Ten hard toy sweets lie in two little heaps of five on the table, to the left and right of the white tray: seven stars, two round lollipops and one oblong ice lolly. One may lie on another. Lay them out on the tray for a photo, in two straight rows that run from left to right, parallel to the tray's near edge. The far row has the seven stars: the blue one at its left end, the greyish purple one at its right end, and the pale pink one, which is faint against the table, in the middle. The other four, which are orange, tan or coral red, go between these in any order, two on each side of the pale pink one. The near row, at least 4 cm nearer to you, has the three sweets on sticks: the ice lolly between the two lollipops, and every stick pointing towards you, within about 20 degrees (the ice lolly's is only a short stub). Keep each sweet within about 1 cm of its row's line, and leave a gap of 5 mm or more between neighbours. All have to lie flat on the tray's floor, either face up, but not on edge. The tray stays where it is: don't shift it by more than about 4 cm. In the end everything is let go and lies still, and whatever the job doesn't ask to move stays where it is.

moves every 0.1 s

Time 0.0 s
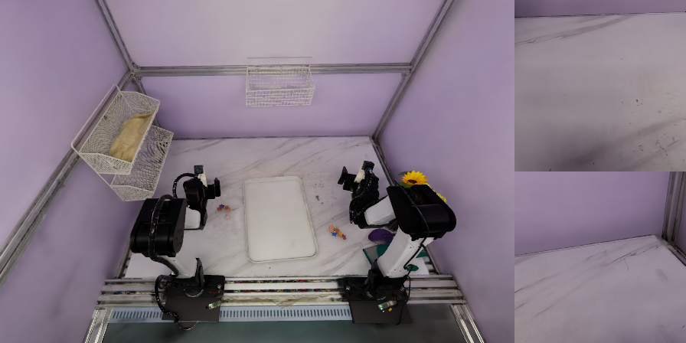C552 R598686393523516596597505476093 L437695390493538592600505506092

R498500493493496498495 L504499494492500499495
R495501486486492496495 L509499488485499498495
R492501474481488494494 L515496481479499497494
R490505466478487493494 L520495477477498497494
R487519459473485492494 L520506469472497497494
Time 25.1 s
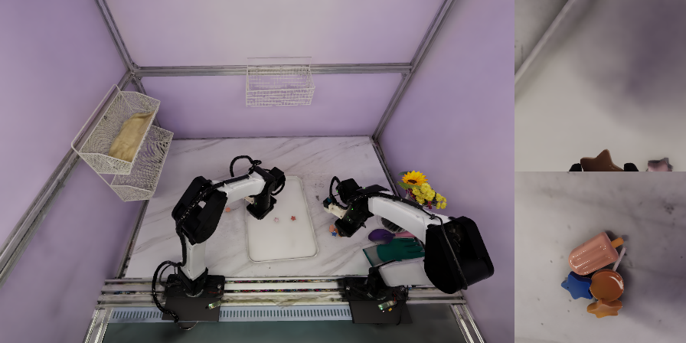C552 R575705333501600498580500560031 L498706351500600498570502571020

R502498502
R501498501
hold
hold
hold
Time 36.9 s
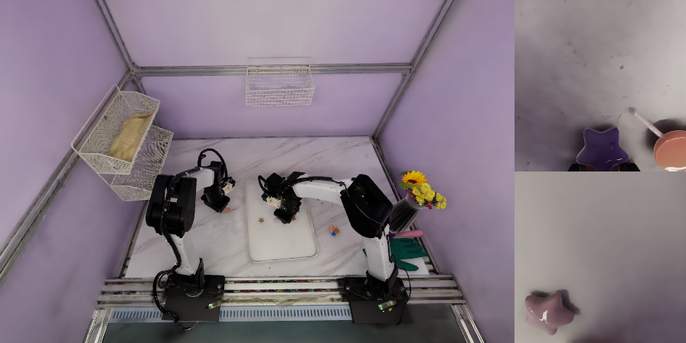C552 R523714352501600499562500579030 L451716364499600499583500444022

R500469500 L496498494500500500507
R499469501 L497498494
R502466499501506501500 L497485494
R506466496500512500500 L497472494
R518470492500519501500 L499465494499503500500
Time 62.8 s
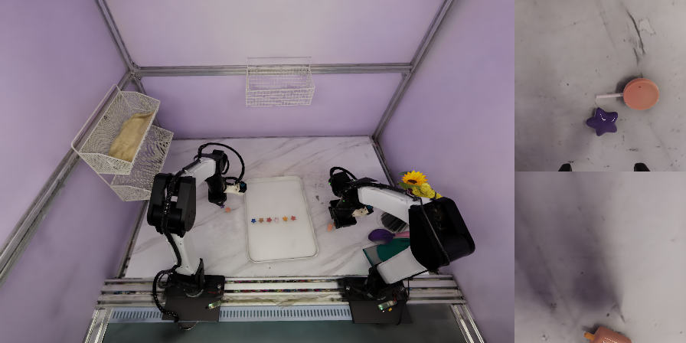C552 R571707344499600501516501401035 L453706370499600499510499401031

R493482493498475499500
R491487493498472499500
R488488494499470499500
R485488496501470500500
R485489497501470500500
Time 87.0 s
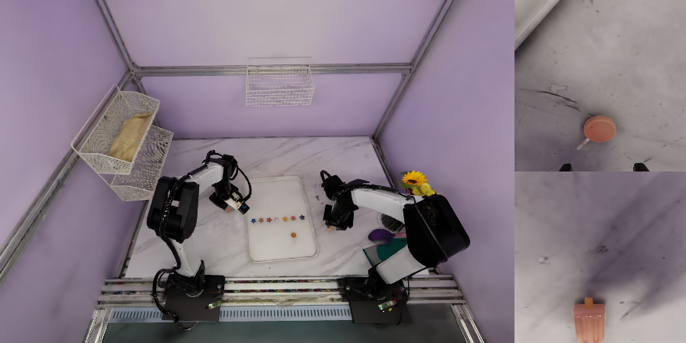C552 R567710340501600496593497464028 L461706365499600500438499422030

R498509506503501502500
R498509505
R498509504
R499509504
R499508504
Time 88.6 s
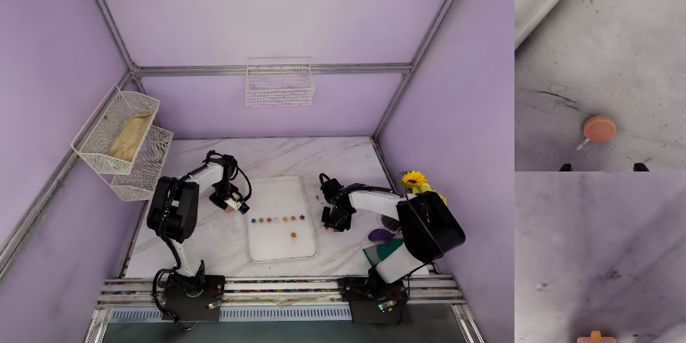C552 R567715341500600498593500464025 L461706365499600500438499422030

R500501502501500500494
R501500501500500499494
R501500500500500499494
R501500500500500499494
R501500500500500499494
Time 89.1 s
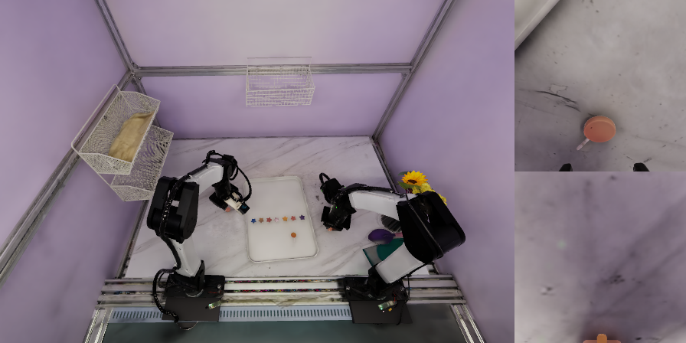C552 R567715342500600499593500463016 L461706365499600500438499422030

R501500499499500499494
R501500499499500499495
R501500499499500499495
R501487499499500499507
R501474499
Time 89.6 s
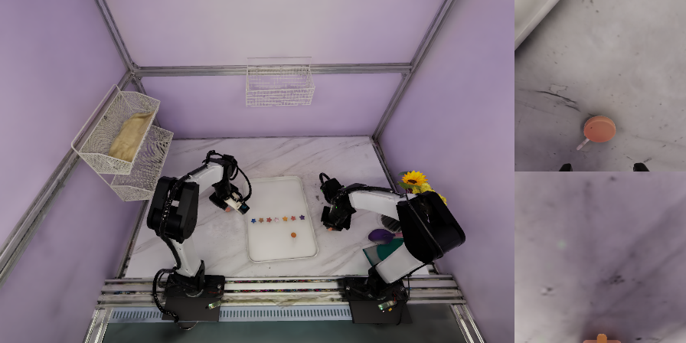C552 R567714342500600499593500463016 L461706365499600500438499422030

R499468500500494500500
R498465498500488500500
R496471494500480499500
R495478491498474499500
R491483491498471499500
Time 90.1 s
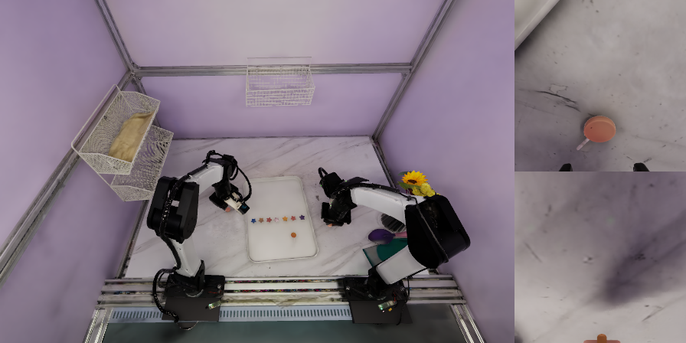C552 R564707343499600500598501478016 L461706365499600500438499422030

R489485492499470499500
R487486493500469499500
R486487493500468499500
R487488494500469499500
R487489495500469499500
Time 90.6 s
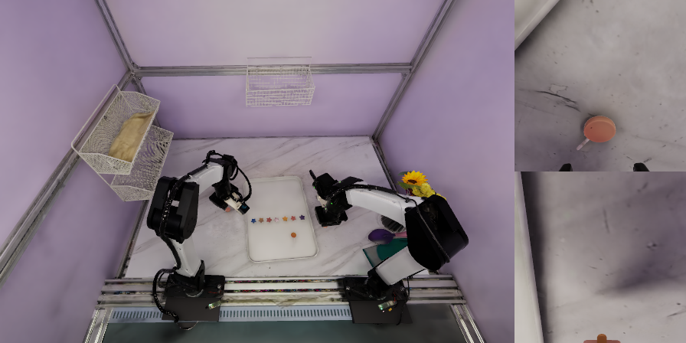C552 R558705341499600500599501514016 L461706365499600500438499422030

R487490495499469499500
R487491495499469499500
R487492495499469499500
R487491494499469499500
R486491494499469499500
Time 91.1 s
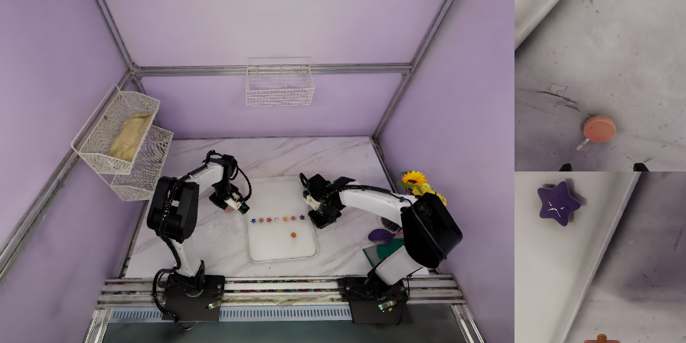C552 R553704340499600500588501547016 L461706365499600500438499422030

R486491494499469499500
R486492494499468499500
R487492494499468499500
R487492494499468499500
R487492494499469499500
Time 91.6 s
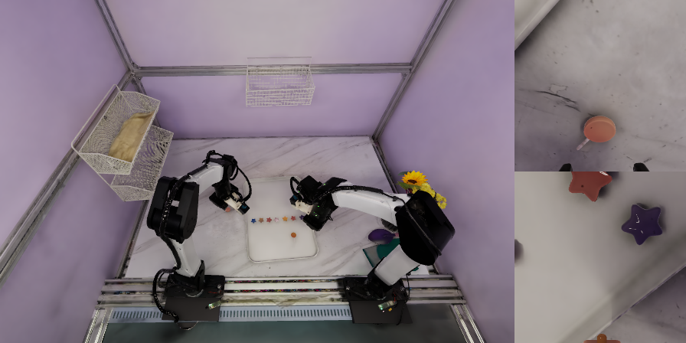C552 R546704339499600500566500575016 L461706365499600500438499422030

R486492494499469499500
R486492494499469499500
R487492494499469499500
R487492494499469499500
R487492493499468499500
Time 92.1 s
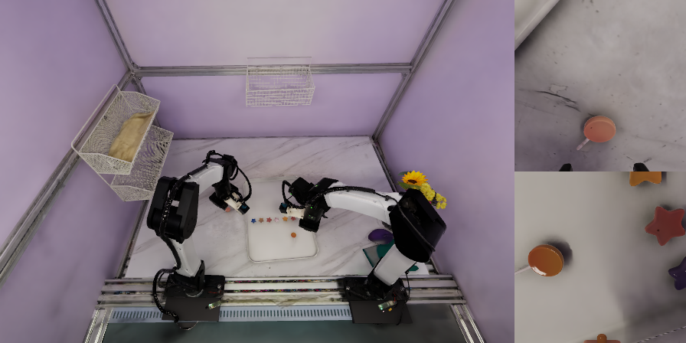C552 R540704338499600500536500593016 L461706365499600500438499422030

R487493493499468499500
R487493493499468499500
R487493493499469498500
R486493493499469498500
R486493493499468499500
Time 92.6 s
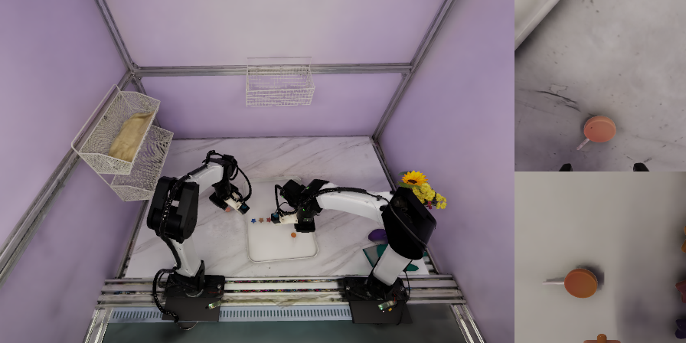C552 R534704337500600501501499600016 L461706365499600500438499422030

R488493493499468499500
R488493493498468499500
R487493493498468499500
R486493492498468498500
R487494491498468498500
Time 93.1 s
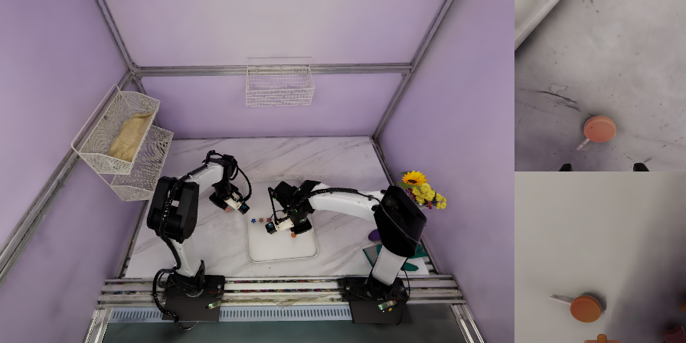C552 R527704337499600502466498594016 L461706365499600500438499422030

R488494491498469498500
R489494491498469498500
R489494491498469498500
R489494491498468498500
R489495491498468498500
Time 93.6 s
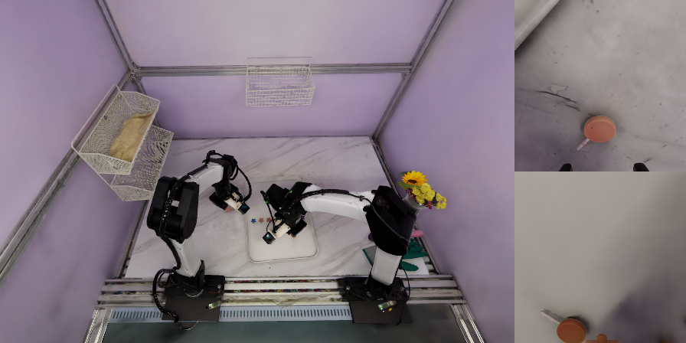C552 R521704336499600502435498576016 L461706365499600500438499422030

R490495491498468498500
R492495492498469498500
R496495492498476498500
R497495493498476498500
R497495492498474498500
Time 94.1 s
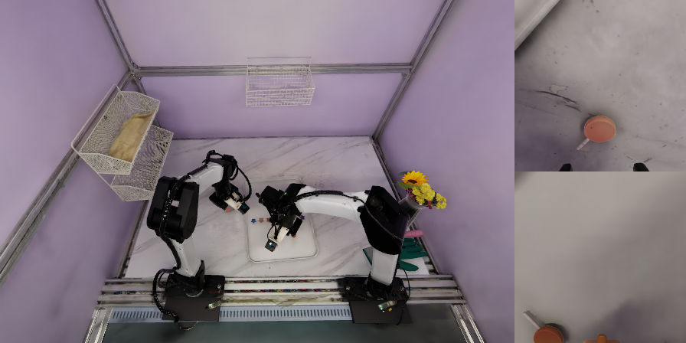C552 R518705335499600502415498553016 L461706365499600500438499422030

R496495493498471498500
R497496492498469497500
R498496493498468498500
R500497493498468497500
R501496494498476498500
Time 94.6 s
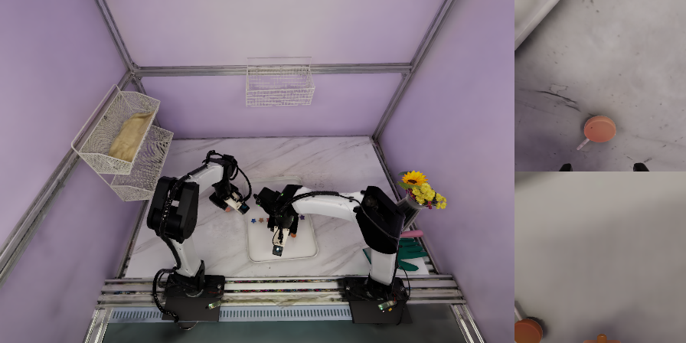C552 R516706334499600502403499523016 L461706365499600500438499422030

R501495494498484498500
R501494494498490498500
R501493494498494498500
R502494494498495498500
R503494494498496498500
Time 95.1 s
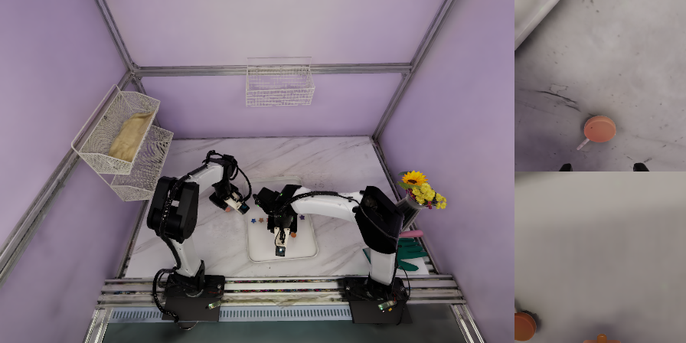C552 R515706334499600502401499514016 L461706365499600500438499422030

R504495494498497498500
R504496495
R502497497
R501498498
R499498499
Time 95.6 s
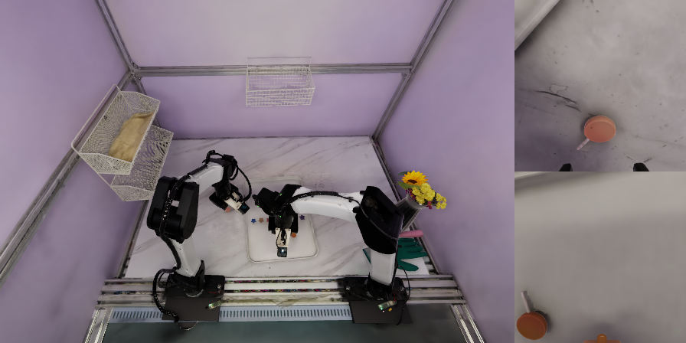C552 R516705333502600500401502512016 L461706365499600500438499422030

R499498500
R499498500
R499498500
R499498500
R499498500
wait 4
R499505501 L500508500
R500511502 L500514501
R500515502 L500518501
R501516501 L501515502500501500500
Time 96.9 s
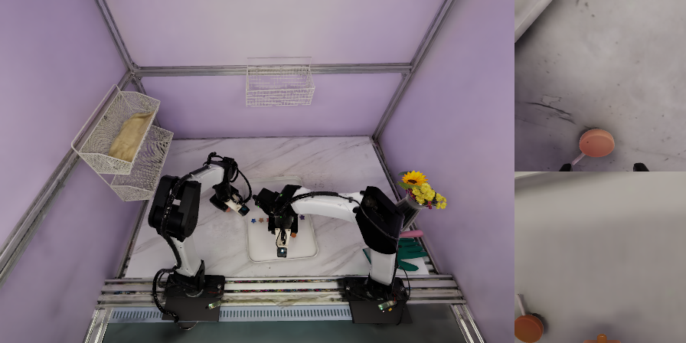C552 R516706333500600500401500512016 L461710364499600499438498422030

R502517501 L501512503
R501518501 L501510503
R502520501 L500510502
R502521501 L500511501
R503522500 L500511502
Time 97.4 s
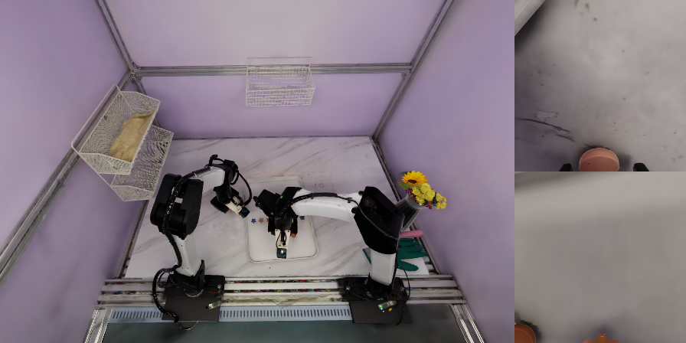C552 R515708333499600502401498512016 L461713364499600499438499422030

R503524500 L500511502
R503522500 L500508502
R503519500 L500505501
R504516500 L500502501
R504514499
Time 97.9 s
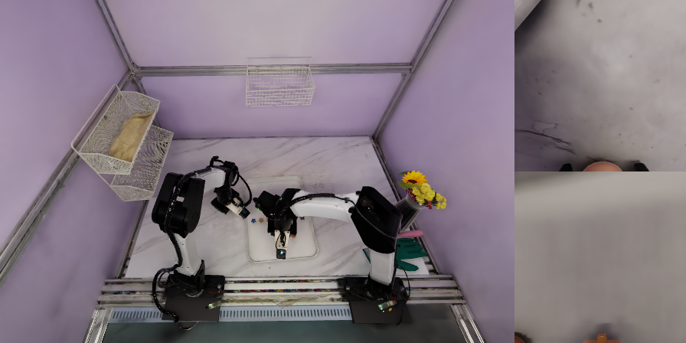C552 R515710334498600502401498512016 L461715365499600500438499422030

R505515499498501497500
R504513499
R503508500
R501502500
hold
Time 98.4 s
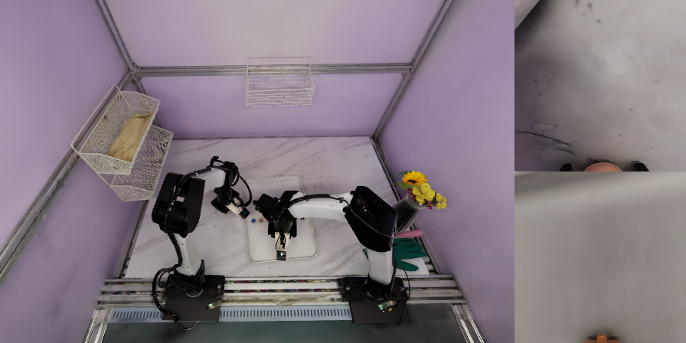C552 R516714333501600500401501512016 L461716365499600500437499422030

R500499500500500500514 L500501500500500500495
R500499500500500500509 L500500500500500500495
L500500500500500500494
L500500500500500500494
L500500500500500500494
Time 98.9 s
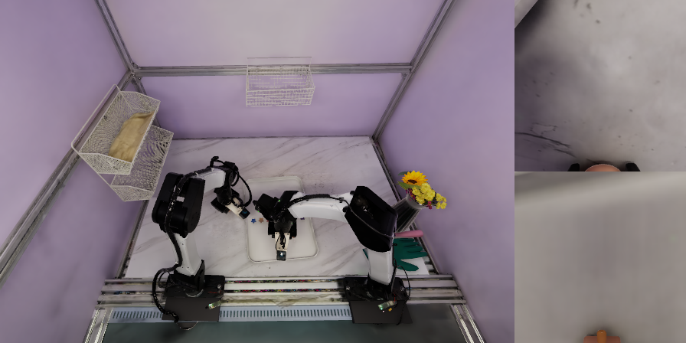C552 R516714333501600500401501512025 L461716365499600500437499422021

L500500500500500500494
L500500500500500500494
L500500500500500500495
R500485500 L500486500500500500495
R500470500 L500473500500500500507
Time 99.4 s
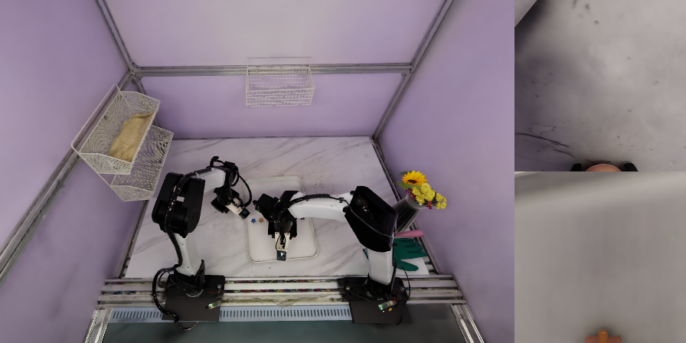C552 R516713333501600500401502512025 L461716364499600499437498422020

R502463501500506500500 L501466499500494500500
R503460502501512501500 L504462501502488500500
R518469506501519501500 L506466497502480500500
R532479511500524500500 L508473494502475500500
R543486517500524500505 L510480492501475500500
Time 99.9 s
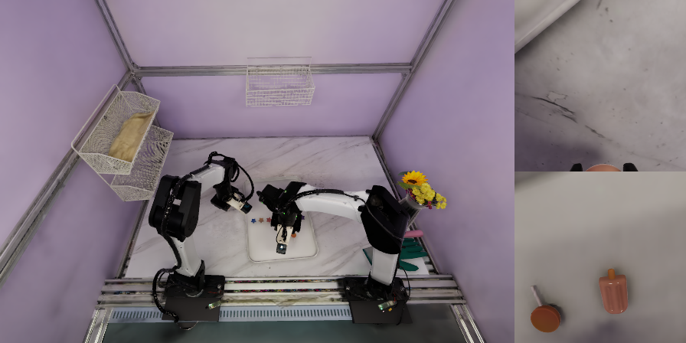C552 R521703336500600500404500528026 L462708363498600498451497413020

R546491517500522499505 L512483493502476500500
R544492516500518499500 L512484495503478500500
R531492512501513500500 L510484497503482499500
R532492512501512500500 L509485497503483499500
R534492513501513500500 L509486496503482499500
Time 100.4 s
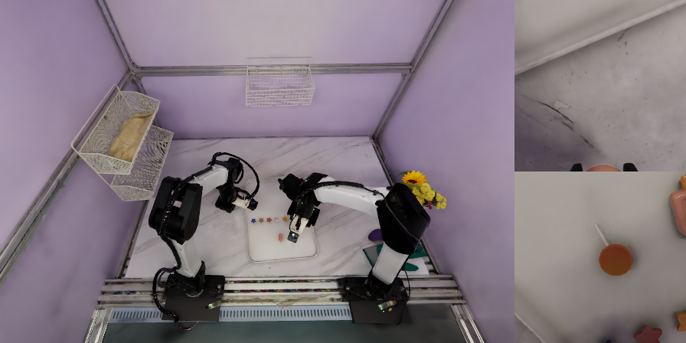C552 R536702342501600499412501548029 L465707361498600497471497404020

R540492516501515500500 L512487495503481499500
R533492514501512500500 L511487495503484499500
R533492512501511500507 L510488494502484499500
R535492512501511500507 L509489493502483499500
R540492514501513500500 L511489492502481500500
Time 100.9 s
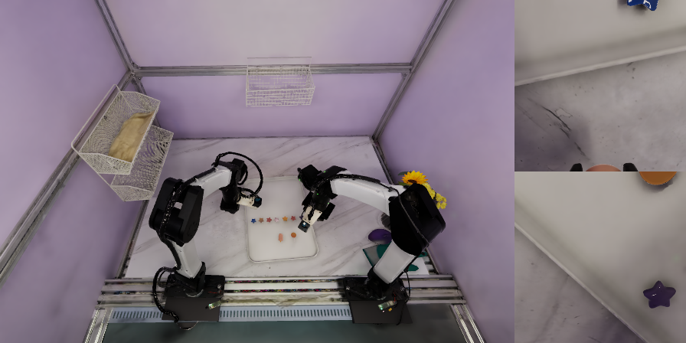C552 R550701348501600500424501564035 L468706359498600497489497401020

R533493512501510500500 L509489493502484499500
R532493511501511500500 L510489492502482499500
R534494511500513500500 L510490492503480499500
R534493510500513500500 L512490491503480499500
R531493510500516500505 L514490490503477499500
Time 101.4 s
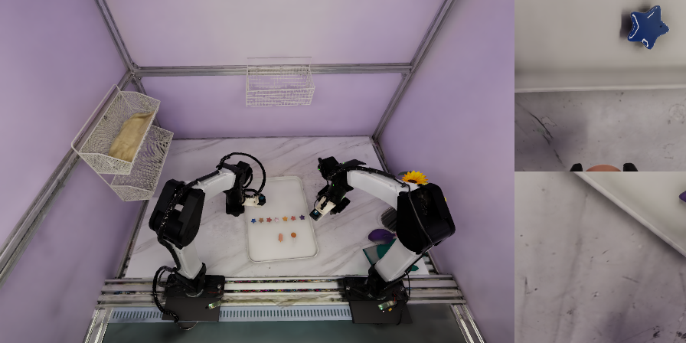C552 R564700354500600499438501578037 L471706355497600497509497400020

R525493508500518500505 L515490491503473499500
R515492505501514500500 L516490490503470499500
R508492503501509500500 L517490490503469499500
R502493502502505500500 L517491489503468499500
R500493502502503500500 L517491489503467499500
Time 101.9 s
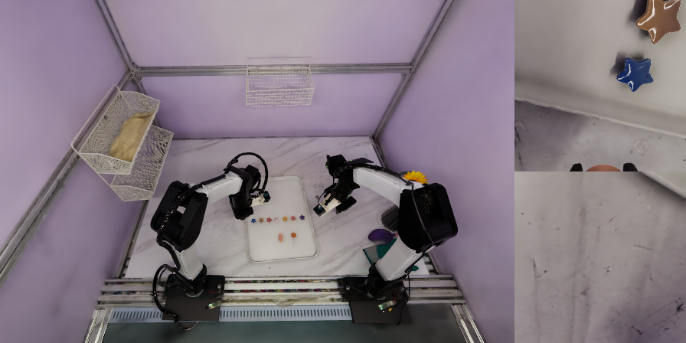C552 R569700355501600498448502586040 L477706351497600497540499408020

R500493502 L516491489503467499500
R500493502 L517491489503467499500
R501493502 L517491490503467499500
R500494502 L517491489503466499500
R500496501 L516491490503466499500
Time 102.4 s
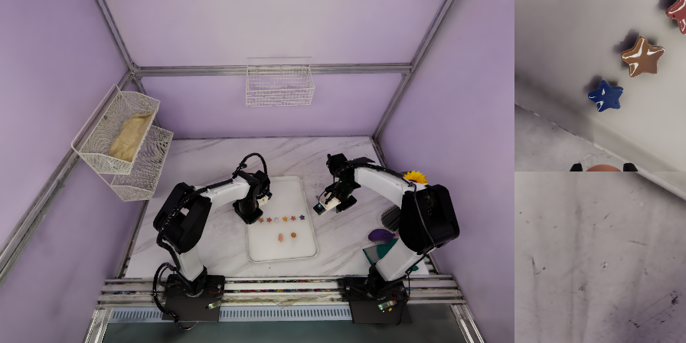C552 R569698356500600500450500586040 L484706346496600497569500428020

L517492490503466499500
L517492490503467498500
L517493490503467498500
L518494490503467498500
L518494490503466498500
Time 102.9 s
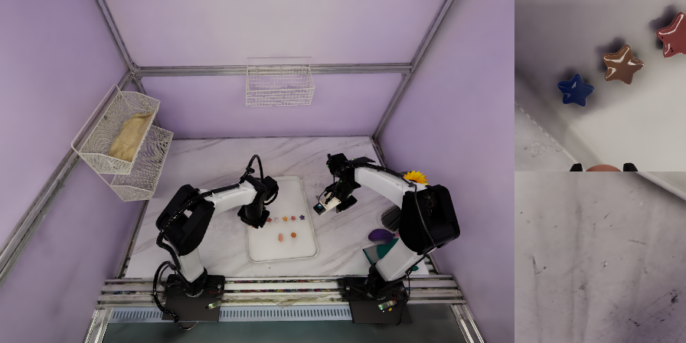C552 R569698356500600500450500587040 L489706341496600497590502457020

L519495491503466498500
L519496492503466498500
L519497492503467498500
L520498492502467498500
L519499493502467499500
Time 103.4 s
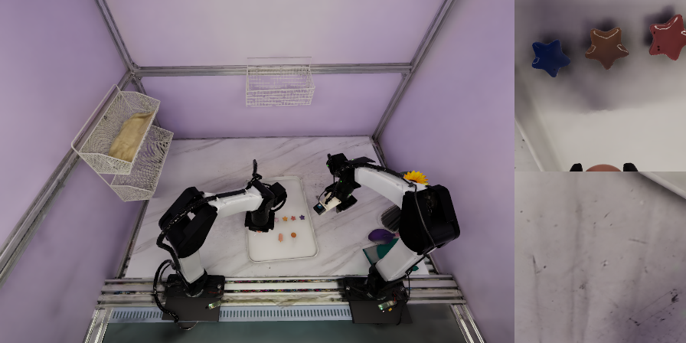C552 R569698356501600500450500587040 L495706336497600497600503492020

L518500495502467499500
L517499497503467499500
L517497499503467498500
L516496500504467498500
L515497501503467498500
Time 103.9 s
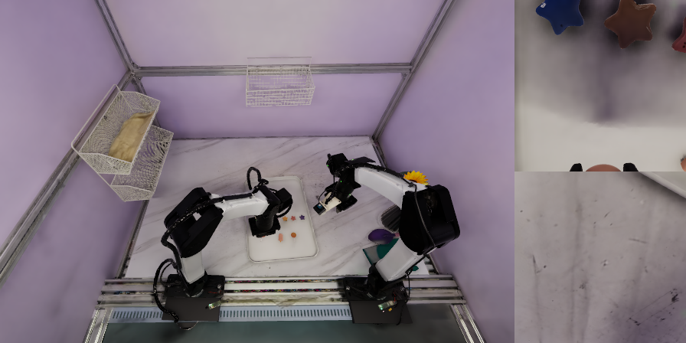C552 R569698356501600500450500587040 L499708332497600496596504528020

L514497502503467498500
L512498503503467498500
L512502503503471498500
L512504502503475498500
L510506501503481499500
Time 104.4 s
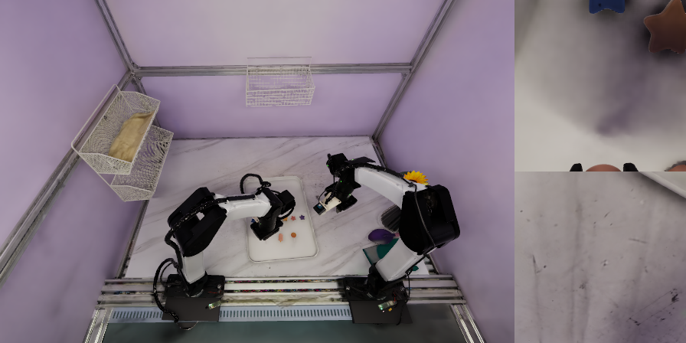C552 R569698356501600500450500587040 L502710332498600497581503558020

L507507501502487499500
L504508500502492499500
L502509500501495500500
L502509500501497500500
L503507501
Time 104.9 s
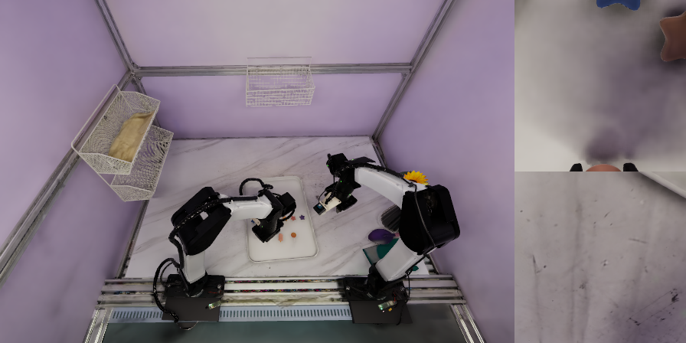C552 R569698356501600500450500587040 L503713332499600497576503565020

L502504500
L502502500
hold
hold
hold
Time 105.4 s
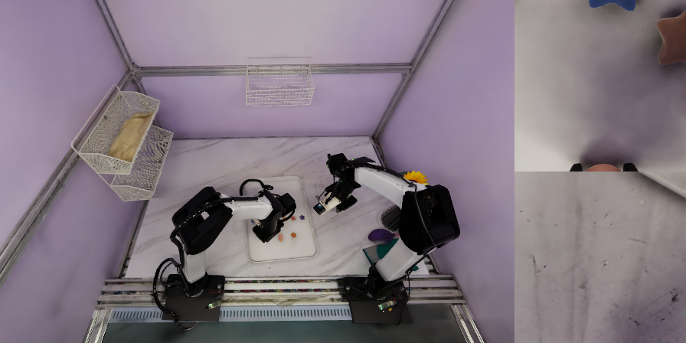C552 R569698356501600500450500587040 L503714333500600498576502565020

hold
hold
hold
hold
hold
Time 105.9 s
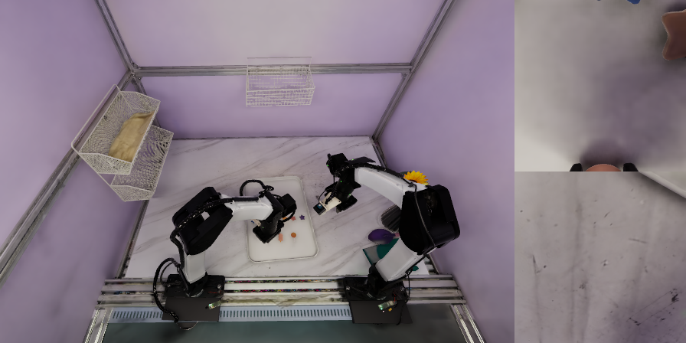C552 R569698356501600500450500587040 L504714332500600498575502566020

L499500501501500501514
L499500501501500501509
hold
hold
hold
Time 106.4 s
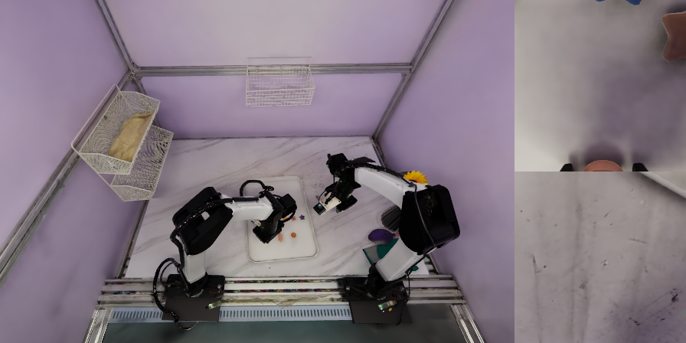C552 R569698356501600500450500587040 L503714332499600498575502566029

hold
hold
hold
L500486500
L500472500
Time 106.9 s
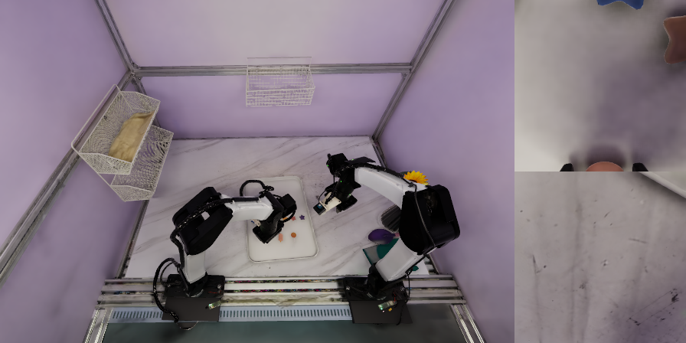C552 R569698356501600500450500587040 L503714332498600498575503566029

L499466501500505499500
L499462503501511498500
L484469506501517498500
L471476510500520498500
L460482514500520499504
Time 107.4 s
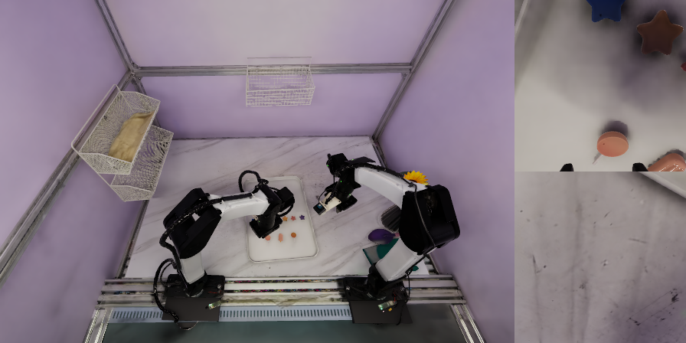C552 R569698356501600500450500587040 L499705334498600498583502555030

L453487514500519499500
L454489512500519499500
L467490509500516499500
L469489510501516498500
L467490512501517498500
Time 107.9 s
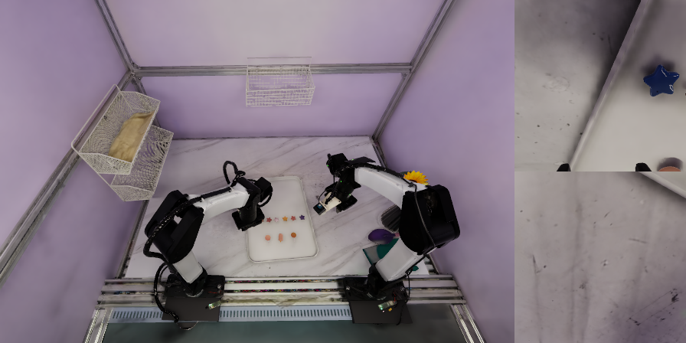C552 R569698356501600500450500587040 L483704339498600497591504541032

L458490513501517498500
L458489514501519498505
L464489511501520498505
L470490509501520498500
L480492505502516498500
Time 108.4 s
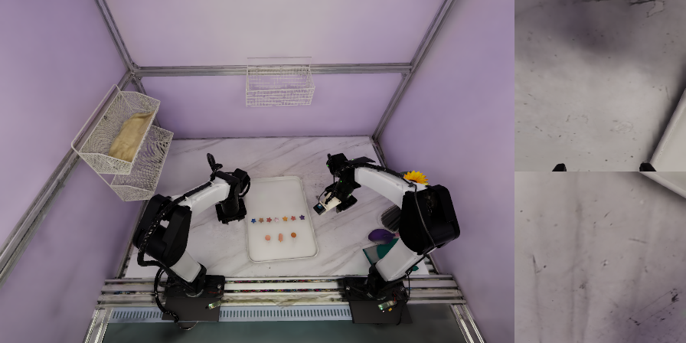C552 R569698356501600500450500587040 L469702345498600496596503526037

L483492504502515498500
L485492504502514498500
L485492506502513498500
L487492505502512498500
L489492505502511498500
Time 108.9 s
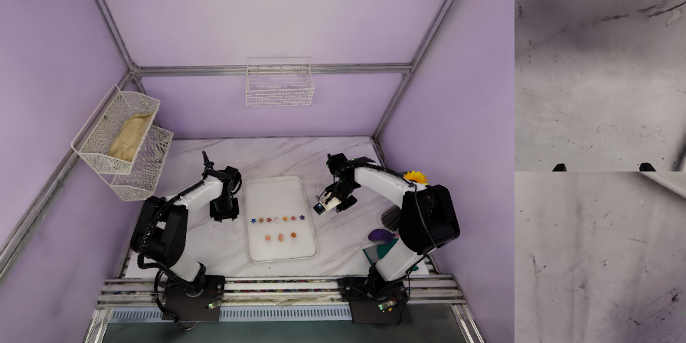C552 R569698356501600500450500587040 L463702346498600496599503513037

L493492504503508498500
L493492504503509498500
L493492505503511498500
L491492505503513498500
L492492505503511498500
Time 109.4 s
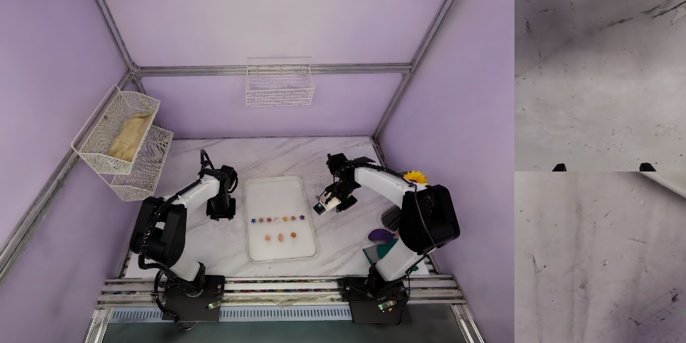C552 R569698356501600500450500587040 L460702347498600495600502502037

L495492504503508498500
L498492503503505498500
L499492503503503498500
L499492503503502498500
L499492503503501498500
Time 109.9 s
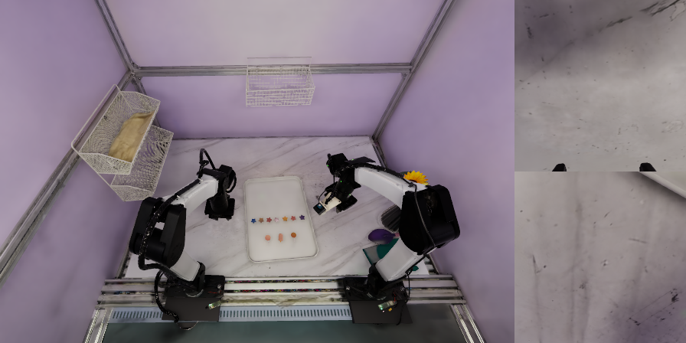C552 R569698356501600500450500587040 L459701347498600496600502497037

L499493503503500498500
L500495503
L501497502
L502499501
L502499501
L502499501
L502499501
L501499502
L501499502
L501499502
